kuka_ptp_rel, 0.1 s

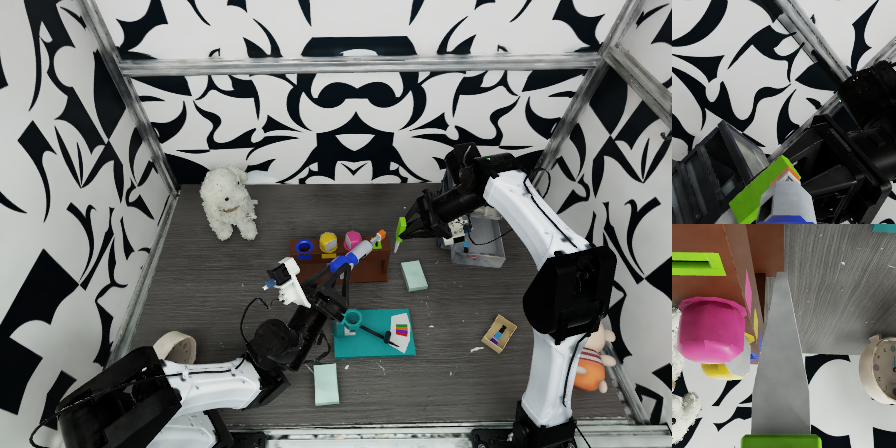R joints 14 117 113 -74 -45 107, 390 -90 226, -1 72 -69, -100 -4 -2, 24. L joints -52 75 18 73 -21 -41, 266 57 267, 83 -50 23, -50 -51 70, 40. Camera -124 68 889, 63 -1 -78, -1 -100 0

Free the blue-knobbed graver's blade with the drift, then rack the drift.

R: PTP_REL {A1 0.74, A2 2.90, A3 5.10, A4 -1.47, A5 0.19, A6 1.32}
R: GRIP(0.0)
L: GRIP(0.0)
